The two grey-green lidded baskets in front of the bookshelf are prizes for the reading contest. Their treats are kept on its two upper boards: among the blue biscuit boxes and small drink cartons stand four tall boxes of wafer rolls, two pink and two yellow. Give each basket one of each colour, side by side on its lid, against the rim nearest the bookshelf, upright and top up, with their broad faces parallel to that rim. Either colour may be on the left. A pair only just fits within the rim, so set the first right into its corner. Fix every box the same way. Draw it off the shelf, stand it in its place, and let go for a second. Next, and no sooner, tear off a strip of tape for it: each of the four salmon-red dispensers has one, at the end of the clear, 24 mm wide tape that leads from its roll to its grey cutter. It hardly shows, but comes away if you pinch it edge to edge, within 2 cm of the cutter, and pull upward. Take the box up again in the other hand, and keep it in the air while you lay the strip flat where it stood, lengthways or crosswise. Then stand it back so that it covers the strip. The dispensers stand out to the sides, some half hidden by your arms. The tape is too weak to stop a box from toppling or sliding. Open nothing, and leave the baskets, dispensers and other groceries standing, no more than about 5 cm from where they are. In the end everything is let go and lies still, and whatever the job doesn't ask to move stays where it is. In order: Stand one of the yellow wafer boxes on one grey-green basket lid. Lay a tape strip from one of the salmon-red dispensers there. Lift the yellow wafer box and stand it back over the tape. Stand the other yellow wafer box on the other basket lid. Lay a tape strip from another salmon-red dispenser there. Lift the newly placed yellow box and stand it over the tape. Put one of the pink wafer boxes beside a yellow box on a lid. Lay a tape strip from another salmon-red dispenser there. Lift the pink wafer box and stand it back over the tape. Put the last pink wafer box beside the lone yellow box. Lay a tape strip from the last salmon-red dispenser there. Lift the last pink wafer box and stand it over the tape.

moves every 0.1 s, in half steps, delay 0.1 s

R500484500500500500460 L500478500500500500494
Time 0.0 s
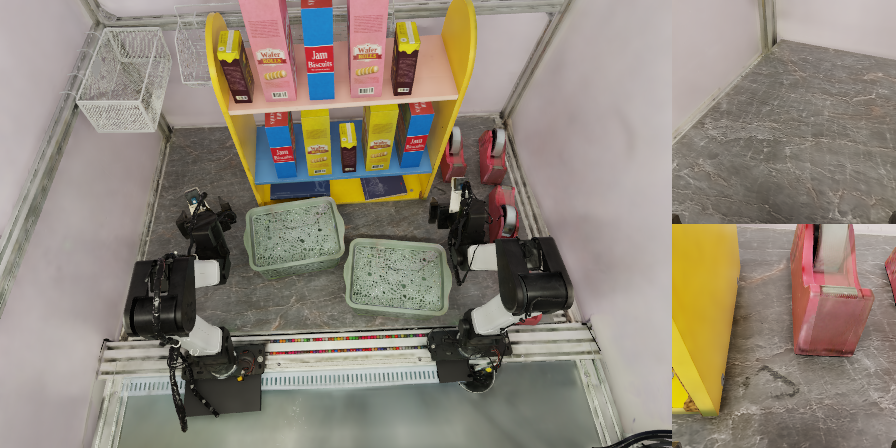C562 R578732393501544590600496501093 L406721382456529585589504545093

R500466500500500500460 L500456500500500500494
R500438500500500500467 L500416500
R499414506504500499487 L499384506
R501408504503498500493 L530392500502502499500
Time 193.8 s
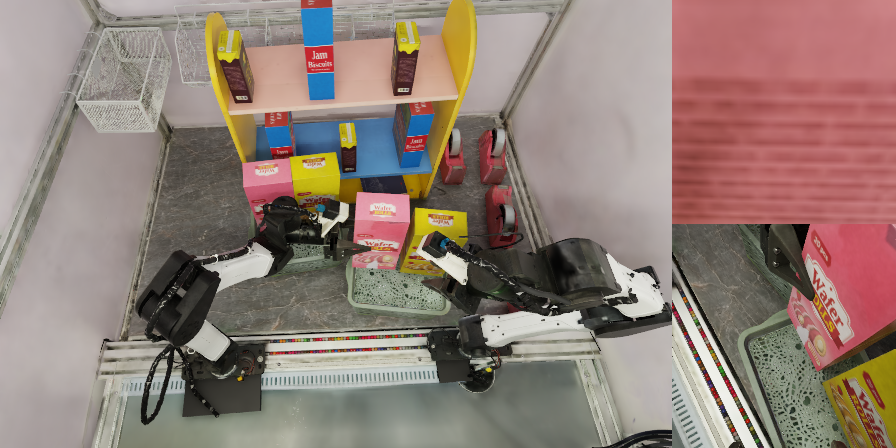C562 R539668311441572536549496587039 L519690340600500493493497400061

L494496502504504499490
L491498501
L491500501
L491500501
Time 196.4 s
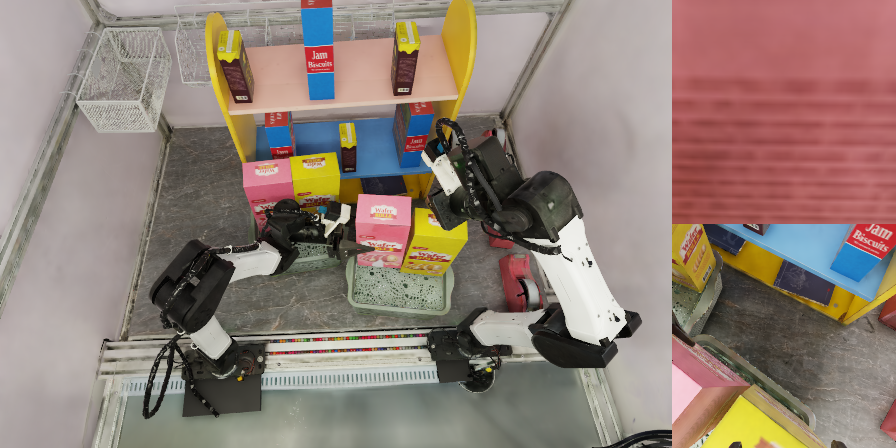C562 R548661351479581555589492545039 L521689340599494491491503400061

R542522554488528494500 L508538497491498501490
R538522546488526494500 L508538497492498503490
R542530544486524495500 L508538497492498503490
R548534542486526495500 L508538497494498502490
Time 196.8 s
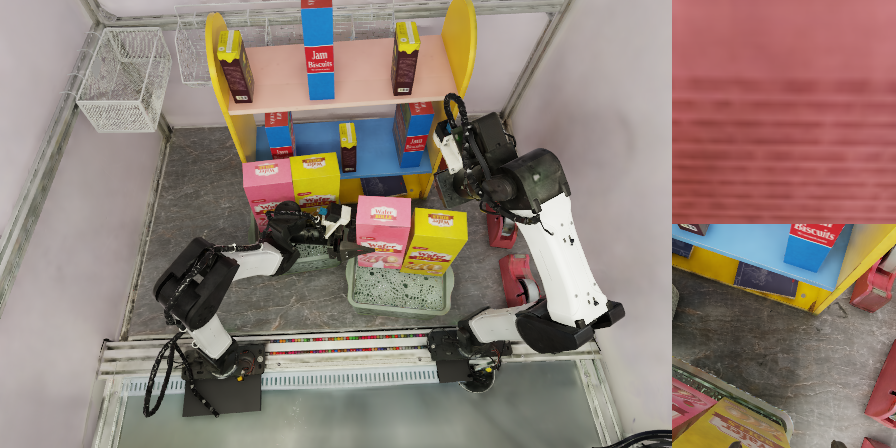C562 R555664360490585552594491532039 L521691340599494491491502400061

R555536542486528495500 L508542497495498504490
R555544542486524495500 L506544495494500505490
R553550543486522498500 L506542495494500505490
R556554543486520498500 L506542495496500505490
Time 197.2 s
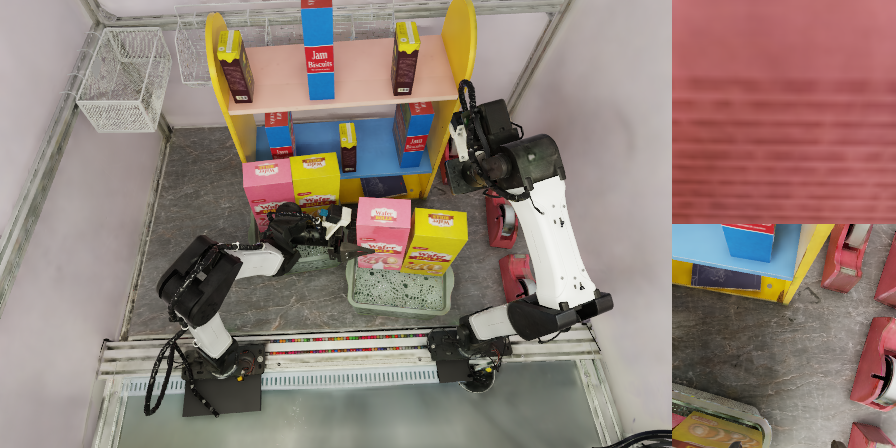C562 R567670368502588548598490514039 L521694340599495491491501400061

R535542531490512500500 L506538495
R535542531491510501500 L505536494
R539544533491510501500 L505536494496500505490
R551552542491514501500 L505538494495500506490
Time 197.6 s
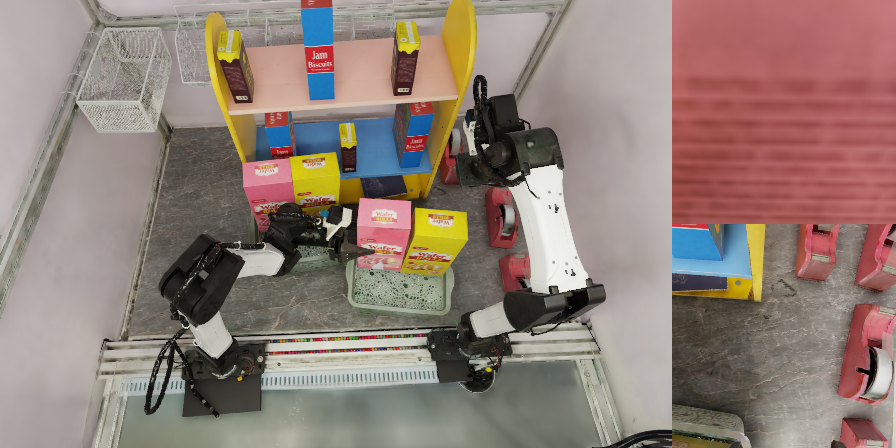C562 R574675373505589545599491507039 L521694341599495491491502400061

R535544534491508501500 L505536494495500506490
R533546538491506501500 L505538494495500506490
R533544543492504503500 L505538494492500506490
R546552550491508504500 L507538493492500506490
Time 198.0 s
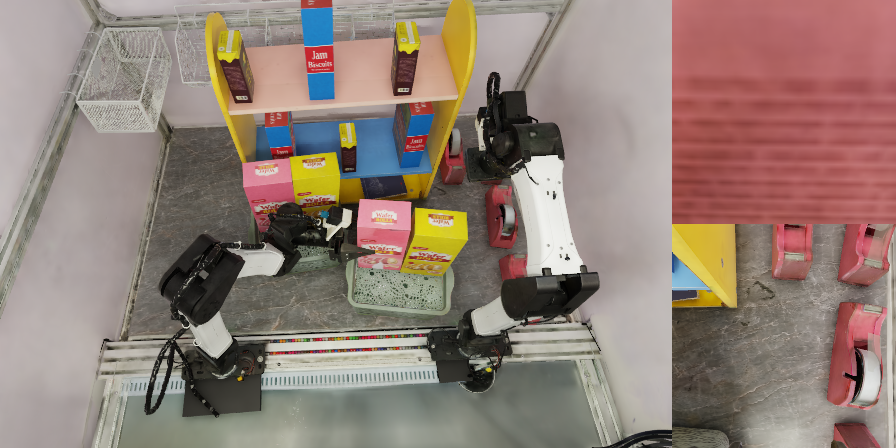C562 R583682381509591541600491499039 L521695341599495491491503400061

R533546538491504504500 L505538494492500506490
R528546539491504504500 L505536494492500506490
R531544542494502505500 L505528496494498505490
R539548551492504506500 L503514498
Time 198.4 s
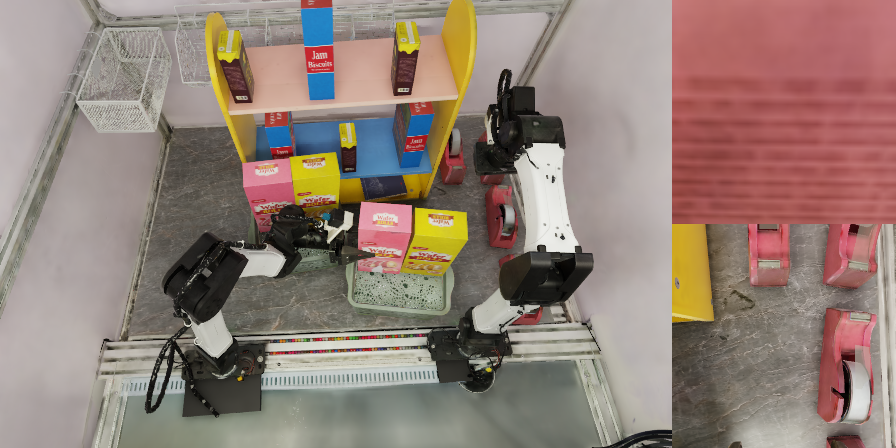C562 R590689387509593537600492495039 L522699340600497491491500400060

R532536541494504505500 L502506499
R529532543496502505500 L502506499
R531530546497502507500 L503506500
R540536555497504507500 L503506500
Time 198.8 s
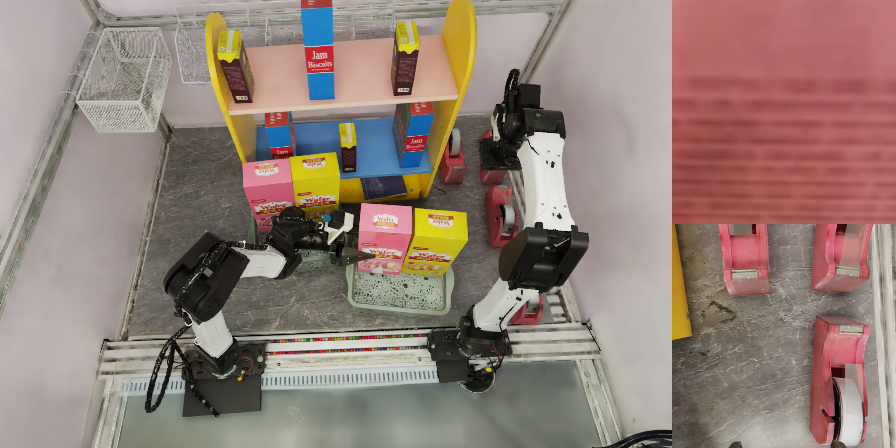C562 R597694395509594534599494491039 L522699340600497492492500400060

R532534541496502505500 L503506500
R529538540495502506500 L503506500
R531536542495500506500 L500506500
R540540555496502508500 L500506500
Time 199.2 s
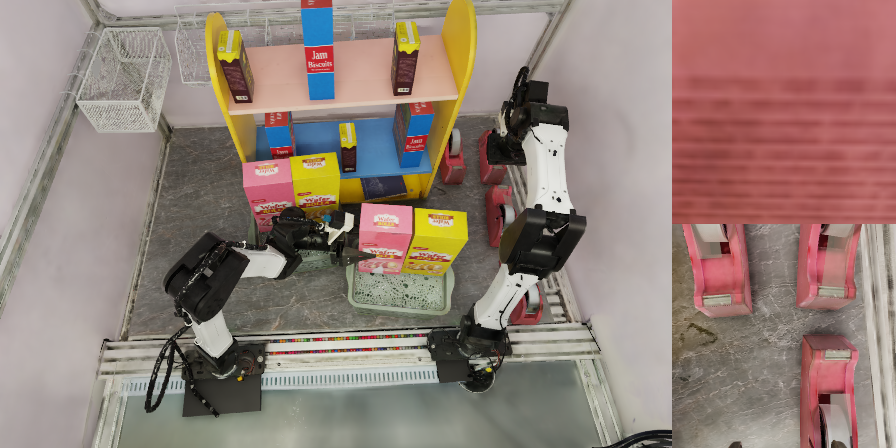C562 R604700402508594533599495488039 L522699340600497492492500400060

R531536536495502506500 L500506500
R527540534495502506500 L500504503
R525536534495502506500 L499502506
R528536539496502508500 L499500508
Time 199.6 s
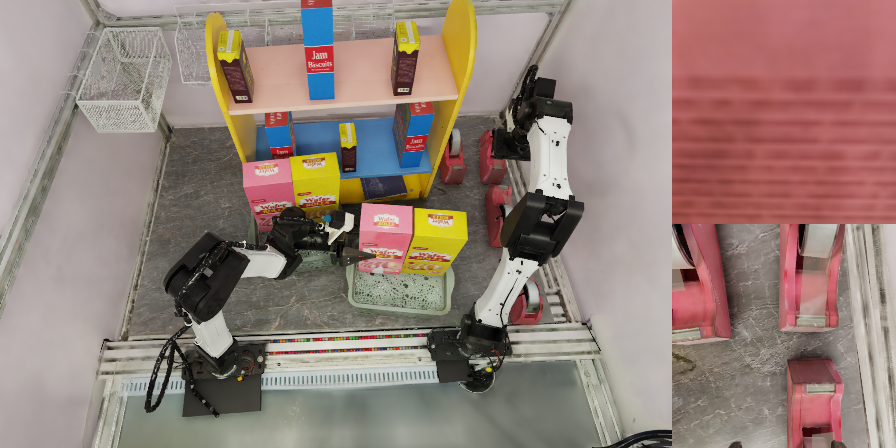C562 R609704408508594532599497486039 L522699340600497492492500400060

R528540532495502506500 L498498511
R516534515493500507500 L498498511
R508526511495500506500 L498498514
R504520512495498506500 L498498514
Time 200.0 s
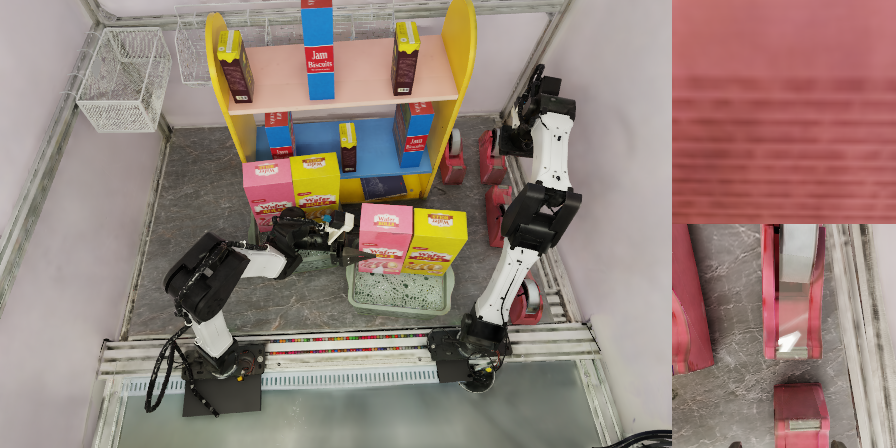C562 R615709414507595532599498484039 L522699340600497492492500400060

R505522511495500506500 L499498516
R505526506493500507500 L499498516
R503530500490500507500 L497498517
R501526502492500506500 L497498517
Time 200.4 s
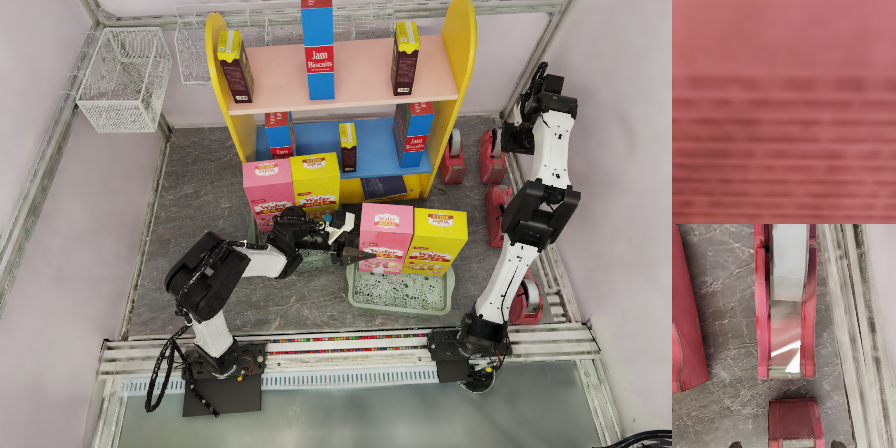C562 R617710416507594532599499483039 L522699340600497492492500400061

R501526502492500506500 L497498517
R500524500492500506500 L496498515
R498522497492498506500 L496498515
R494520492492498506500 L496498515
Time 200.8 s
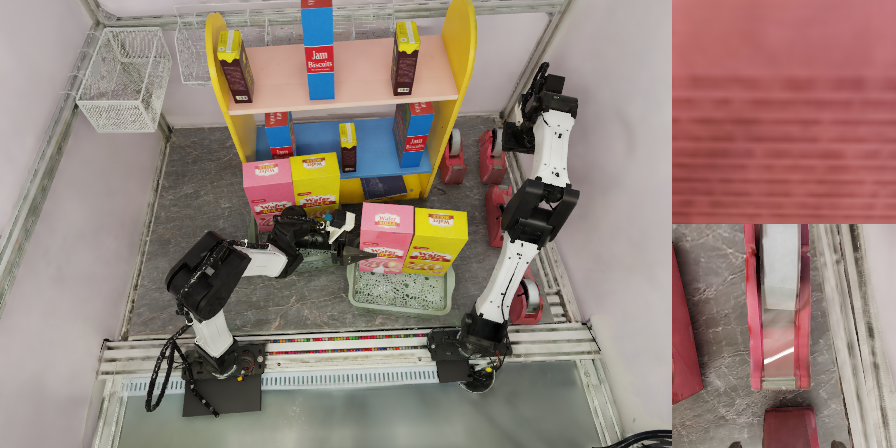C562 R618712418507594532598499482039 L522699340600497491491500400061

R490518490492498506500 L496498515
R490518490492498506500 L497498512
R490518490492498506500 L496498508
R490516490492498506500 L496498505
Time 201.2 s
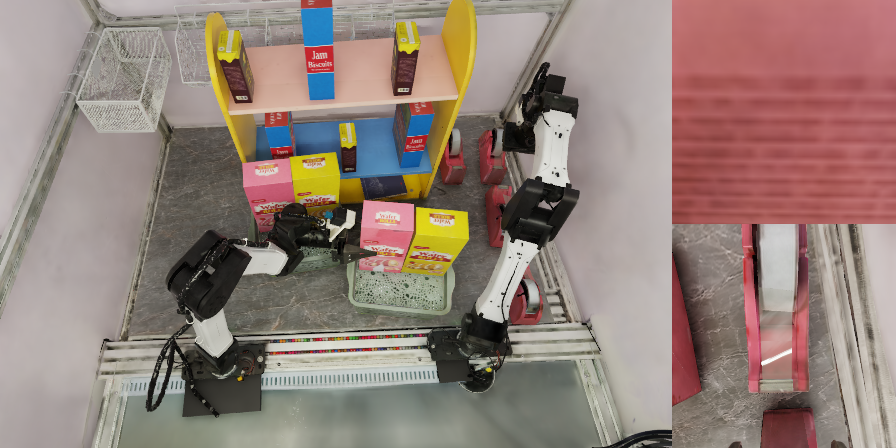C562 R618712418507594532598499483039 L523699341600498491491500400061

R491516491492498506500 L495498504
R494514495494500505500 L497498502
R498506497
hold
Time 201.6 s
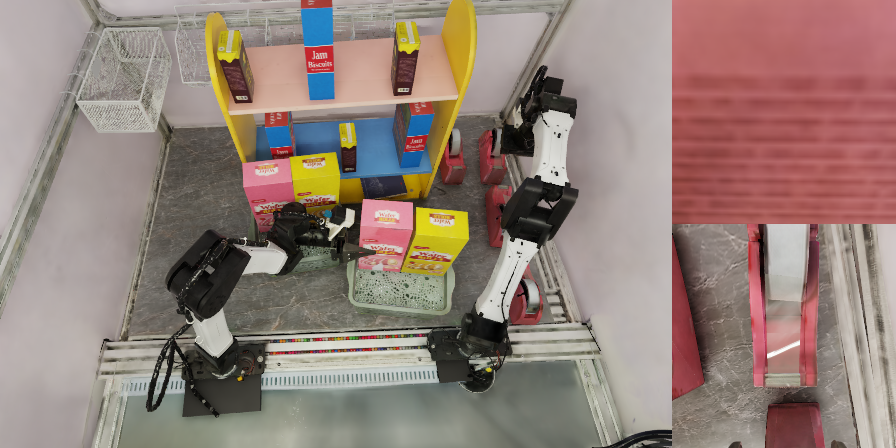C562 R617714417504596528599501483039 L522699342600498491491500400061

R500494500
R501494502
R501496502
R501496502
hold
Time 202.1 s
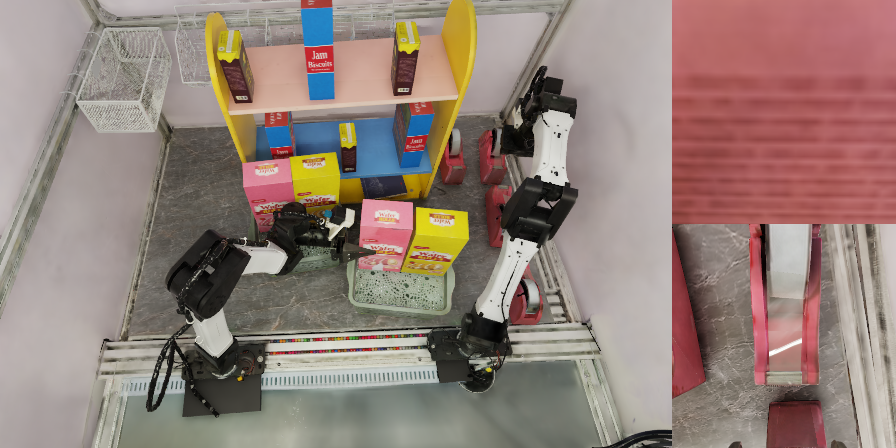C562 R617714417504596529599501483039 L522699342600498491491500400061

hold
hold
L499500498500500500525
L499500498500500500525
L499498498502500499516
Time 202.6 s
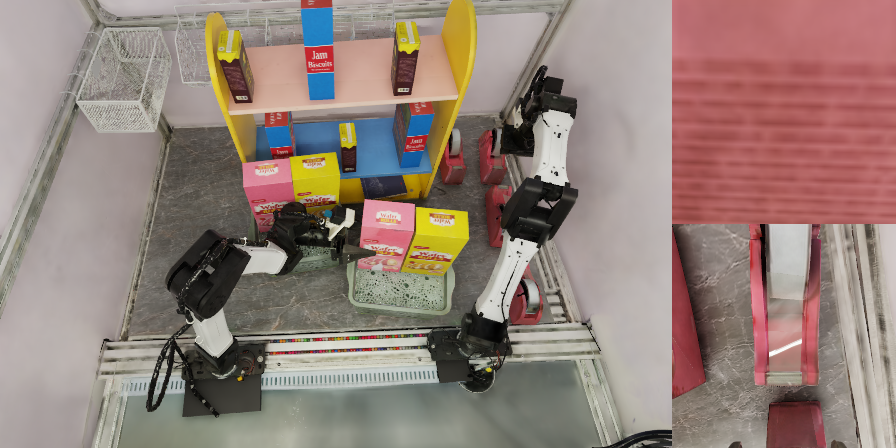C562 R617714417504596529599501483039 L522699343600499492492498400084

L502494496
L502492496
L502494496
R501516509 L502494496
R500530517 L502494496
R501556529 L500496497
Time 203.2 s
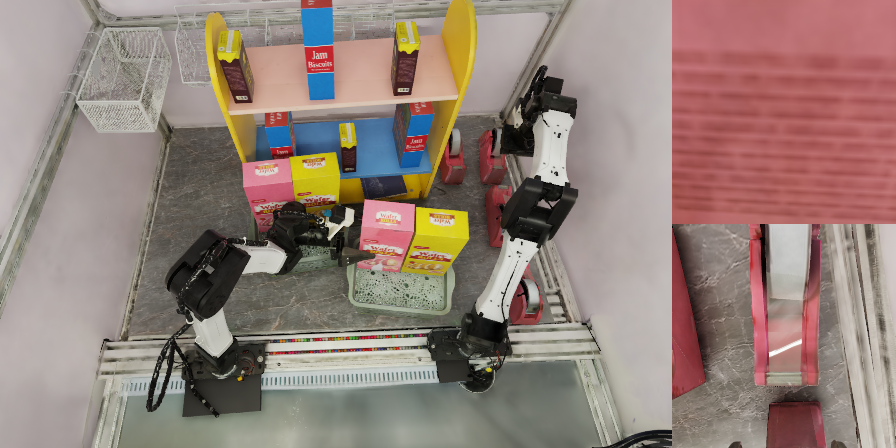C562 R618714418504595530599501483039 L522699343600498492492499400084

R501574532
R500580527
R500572520
R500558517
